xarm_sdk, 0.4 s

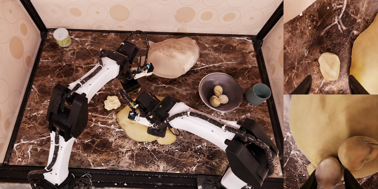R 227 -58 63, 11 2 -99, 96 -26 10, 45. L 421 40 53, 10 -24 -97, -93 -37 0, 63. Camera -2 8 866, 42 -1 -91, -1 -100 0
right.set_servo_cartesian([226.7, -58.0, 63.2, 174.5, -2.9, 75.2])
right.set_gripper_position(404)
left.set_servo_cartesian([420.8, 39.9, 53.2, -179.8, -15.0, -68.5])
left.set_gripper_position(562)

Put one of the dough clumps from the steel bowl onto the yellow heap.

right.set_servo_cartesian([234.7, -94.3, 110.1, 171.9, -6.5, 65.2])
right.set_gripper_position(406)
left.set_servo_cartesian([425.7, 34.5, 30.7, -180.1, -15.4, -70.5])
left.set_gripper_position(572)
